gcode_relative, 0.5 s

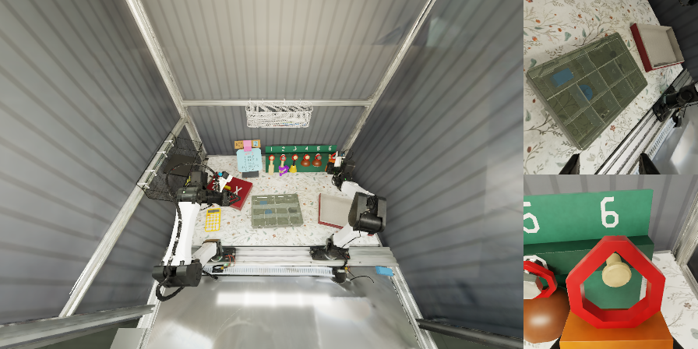R 484 -406 185, 93 -11 -36, -11 -99 2, 55. L 195 179 278, 27 -77 -58, -51 -63 59, 40. Camera -147 49 897, 61 1 -79, -1 -100 -2

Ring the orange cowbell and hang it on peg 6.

T1 G91 G1 X14.5 Y-9.6 Z-10.2 A0.7 B2.2 C1.3 S14.1
T2 G91 G1 X0.0 Y0.0 Z0.0 A0.0 B0.0 C0.0 S40.0
